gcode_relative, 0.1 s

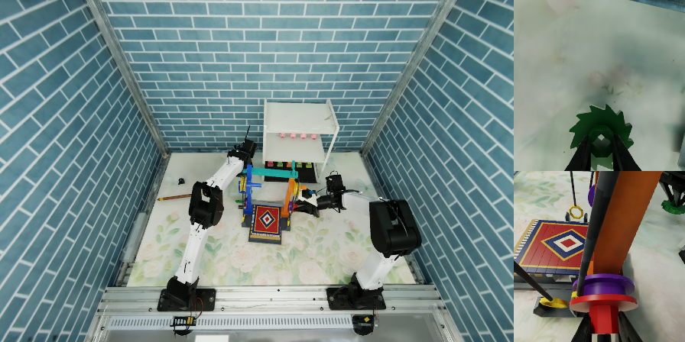R 337 -123 83, 11 88 -46, 99 -8 9, 24. L 549 128 68, 48 12 -87, 26 -96 1, 21. Camera -122 58 892, 63 -1 -78, -1 -100 0

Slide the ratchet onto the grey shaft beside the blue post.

T1 G91 G1 X0.0 Y0.0 Z0.0 A0.0 B0.0 C0.0 S0.0
T2 G91 G1 X-11.1 Y2.8 Z0.9 A-3.7 B1.2 C1.1 S0.0
